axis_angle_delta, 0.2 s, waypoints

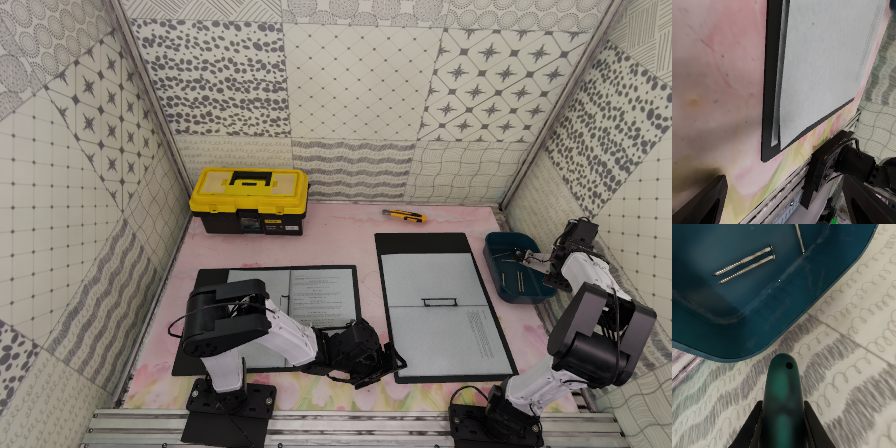R 348 -518 148, 38 -49 -79, 75 -34 57, 26. L 89 -62 47, 11 -75 -65, 17 -63 76, 85. Camera -208 67 902, 66 4 -75, 8 -100 3

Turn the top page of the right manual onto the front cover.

right gripper: 0.0
left position: 0.4 -1.6 3.0; rotation: -0.96 -0.28 0.00 6.2; gripper: 8.5
